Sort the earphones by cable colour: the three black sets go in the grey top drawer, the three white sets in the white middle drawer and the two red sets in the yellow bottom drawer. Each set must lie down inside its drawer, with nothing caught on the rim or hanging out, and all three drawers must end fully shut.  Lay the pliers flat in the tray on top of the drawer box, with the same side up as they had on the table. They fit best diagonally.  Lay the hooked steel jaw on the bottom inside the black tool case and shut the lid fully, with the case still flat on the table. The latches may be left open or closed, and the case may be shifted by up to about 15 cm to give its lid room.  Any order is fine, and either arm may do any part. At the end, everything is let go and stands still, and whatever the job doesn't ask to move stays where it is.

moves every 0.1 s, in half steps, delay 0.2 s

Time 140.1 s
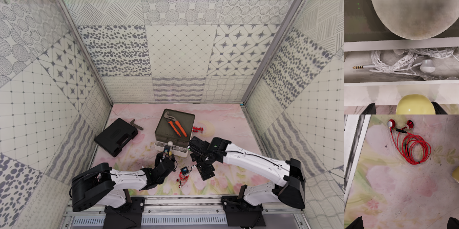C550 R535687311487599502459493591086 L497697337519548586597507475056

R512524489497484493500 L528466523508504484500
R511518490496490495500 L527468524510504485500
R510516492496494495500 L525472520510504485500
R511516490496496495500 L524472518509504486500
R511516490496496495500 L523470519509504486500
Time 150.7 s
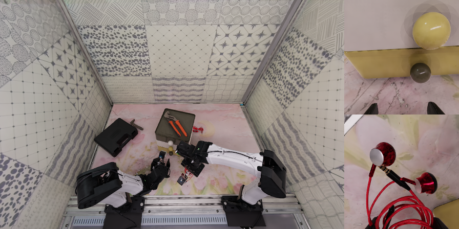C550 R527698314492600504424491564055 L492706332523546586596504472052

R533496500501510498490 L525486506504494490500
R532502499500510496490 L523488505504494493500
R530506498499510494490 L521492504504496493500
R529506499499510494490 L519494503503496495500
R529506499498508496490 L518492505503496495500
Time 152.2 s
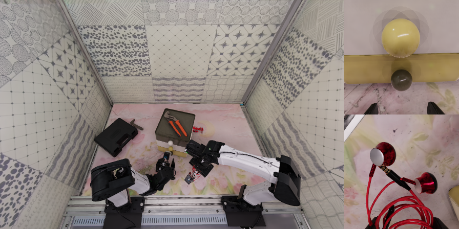C550 R536695314492600506430490570055 L498705332524543587596501473052

hold
hold
hold
hold
hold
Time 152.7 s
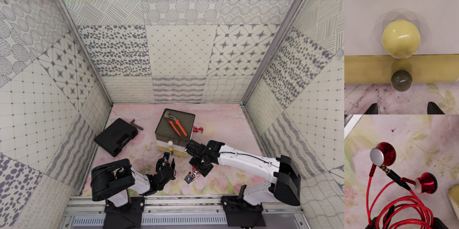C550 R535694314492599507430489571055 L498706332523543587596501474052

hold
L505506515503500499500
L508512529506502499500
L512516541508502498500
L515510547510504495500
L523500543513508491500
L524494537513508491500
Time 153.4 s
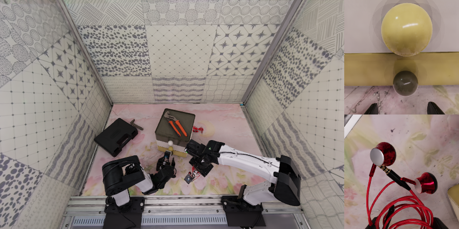C550 R535694314491599507430489571054 L498711337521542588597503476052

L521488523509508494500
L516484512506508494500
L510488506504508498500
L503494502503506499500
hold
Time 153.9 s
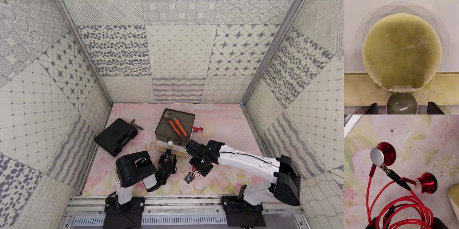C550 R535694314491599507430489571054 L501710341524537590597500474052

hold
L498504499
L497506498
L497506498498502503468
L495506497498500503468
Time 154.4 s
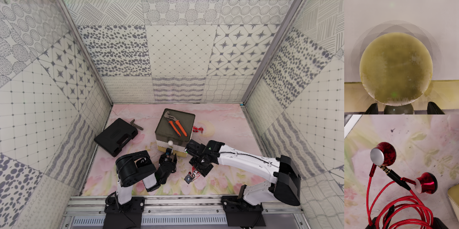C550 R535695314492599507430489571054 L501709342526536590596500472052

L497504498499500502484
L500504496499502502493
L500504496499502502492
L499504497499502502492
L496504483496500502490
L491504469493500503490
L481506443488500504490
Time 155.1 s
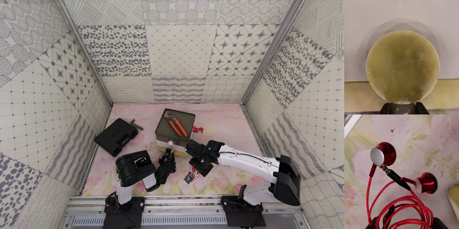C550 R535695314492599507430489571054 L501709342525536590596500473028

L477506424484500506490
L481506441485498505490
L480506438485498505490
L480506431483498504490
L482506439486498503490
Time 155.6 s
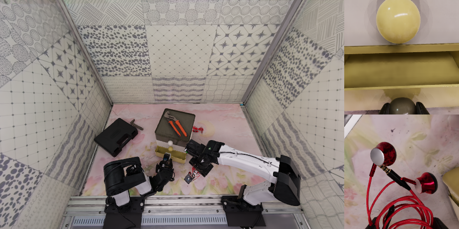C550 R535695314492599507430489571054 L497709331525542587596502472028

L480506435486496503490
L480506435485496502490
L481506441486498503490
L484506447486498503490
L487504454486496503490
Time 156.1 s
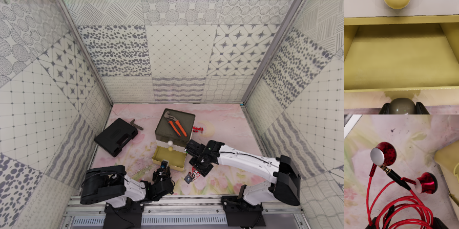C550 R535695314492599507430489571054 L493709318524548584596502471028

L488504455486496503490
L490504460486498503490
L491504466487498501490
L491504473490498501490
L493504474490498501490
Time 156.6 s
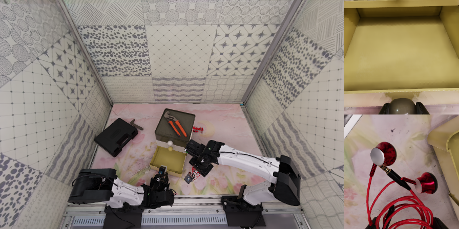C550 R535695314492599507430489571054 L491709311523551583596502472028

L492504476490498501490
L492504476490498501490
L492502476490498501490
L494502480490498501490
L497502486490498501490
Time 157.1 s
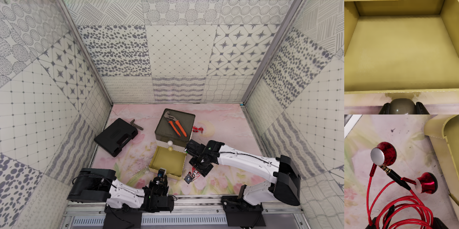C550 R535695314492599507430489571054 L490709307523552582596502472028

L498502492492498502490
L498502492493500500490
L500502493493500500490
L500502493493500500490
L502502494494500498490
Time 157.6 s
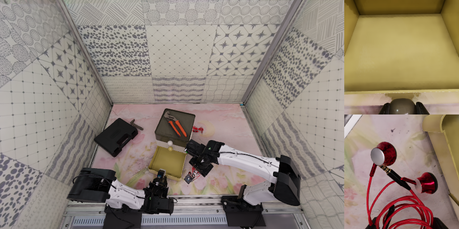C550 R535695314492599507430489571054 L490709306522553582596502472028

L500502496
L500502496
L499502497496500500515
L501502498497500501515
L502500501500500500511
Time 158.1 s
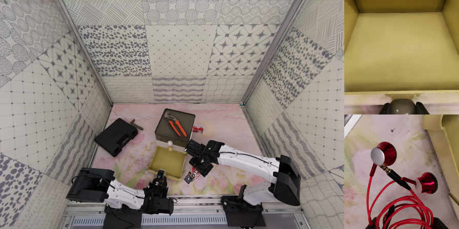C550 R535695314492599507430489571054 L490710305522556579596502472030

L500490507507498500500
L501488510510498499500
L501486510510498499500
L501486510510498499500
L501488510510498499500
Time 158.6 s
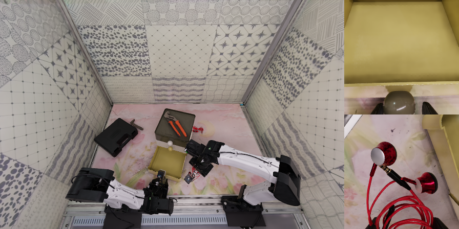C550 R535695314492599507430489571054 L490711304523560577596501471041

L501492506507498500500
L502494504
hold
hold
hold
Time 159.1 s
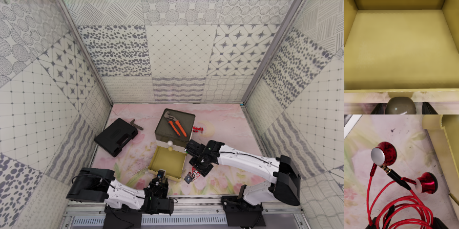C550 R535695314492599507430490571054 L490709305522556580596501473041

hold
L494498487500500500514
L487494475500500500514
R474490507500512500490 L484490466502500501508
R447480516502522501490 L475488468504496500500
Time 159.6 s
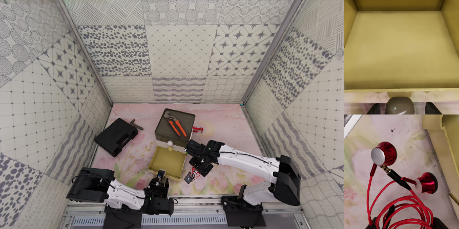C550 R535695314492599507430490571054 L490709303524556580596501471054

R431470523503528502490 L468490475506494502500
R417460523506532506490 L465490478509492501500
R421458521505536503490 L465488478511490502500
R427462518503536502490 L469486478511490502500
R427468518503538502490 L469488492509490501500
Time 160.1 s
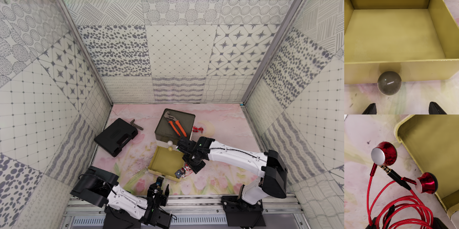C550 R523691319492599509441488580054 L490707295527553580595500469055

R428472516502538501490 L470490507506490502500
R431474516502534501490 L471492512505492503500
R425478517502522501490 L476494511504496505500
R425482517501510498490 L480496509504498505500
R421484516501500498490 L482496510504498505500
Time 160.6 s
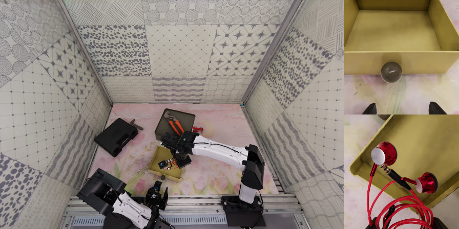C550 R508686325493599512458486590054 L489706293525551582596498471055

R421494516501496498490 L483498508504498505500
R425500514499492497490 L486498508
R428504513499492497490 L490500505
R450532508499492497490 L493502503
R475558503499494497490
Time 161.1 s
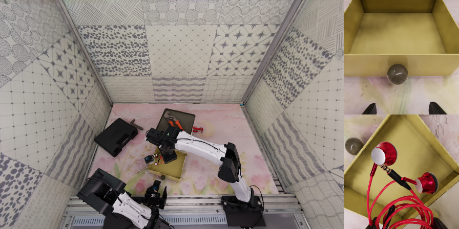C550 R490686331492599513458485589054 L487705294524550583596500473055

R495580497499494497490
R492586502
R483552508505496508490
R475538513508498514490
R472540518508498517490
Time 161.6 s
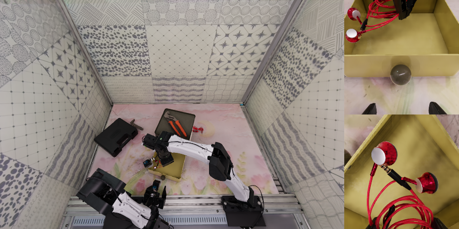C550 R492703329500600508455493589054 L486705294523550584596501473055

R481536512507498511490
R482526510507498511490
R475518513508498514490
R481522512505498510490
R482518510505498508490
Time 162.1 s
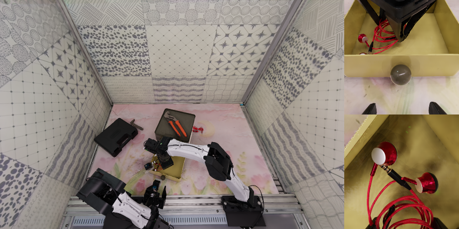C550 R490712330497599510455490589054 L486705294523550584596501473055

R482506510505498508490
R487504506503498507490
R492506505
R493504503
R493502503
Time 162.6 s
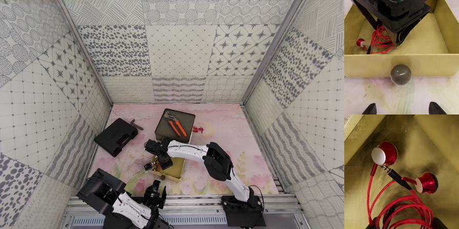C550 R489714330494599511455487588054 L486705294523550584596501473055

R493500503
R494502501501500503514
R496500502502500501512
R497500501500500500508
hold
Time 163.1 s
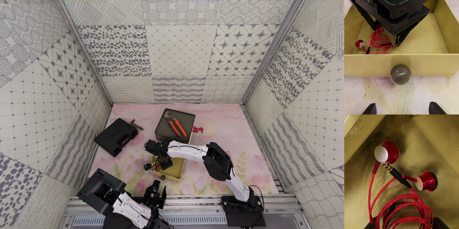C550 R488714331493599512455486588065 L486705294523550584596501473055

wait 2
R500486500
R503472499
R503454499
R503444499
R503442499
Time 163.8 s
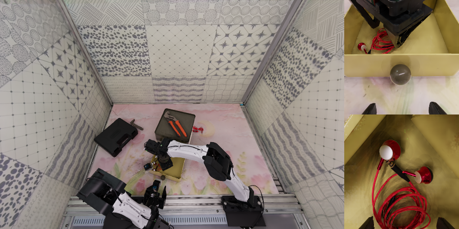C550 R488713331494599512454487588065 L486705294523550583596501473055

R506452499
R507454497
R506454499
R503450499
R500448500
